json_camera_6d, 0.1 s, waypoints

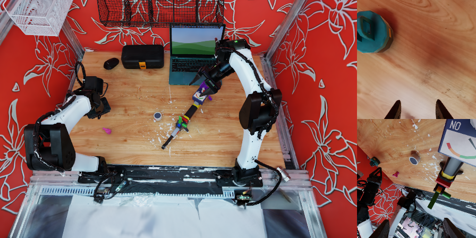R 79 -129 811, -69 47 55, 68 69 26, 62. L -378 -37 912, -24 16 96, 86 -42 29, 42. Camera 869, 1 -46 -89
{"right": {"position": [0.079, -0.129, 0.811], "rotation": [0.255, -0.551, 0.795, 0.677, 0.688, 0.260], "gripper": 0.062}, "left": {"position": [-0.378, -0.037, 0.912], "rotation": [-0.447, -0.894, 0.032, 0.861, -0.420, 0.287], "gripper": 0.042}}

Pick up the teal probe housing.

{"right": {"position": [0.079, -0.129, 0.810], "rotation": [0.252, -0.546, 0.799, 0.676, 0.690, 0.258], "gripper": 0.062}, "left": {"position": [-0.434, -0.064, 0.903], "rotation": [-0.406, -0.885, -0.227, 0.848, -0.457, 0.267], "gripper": 0.041}}
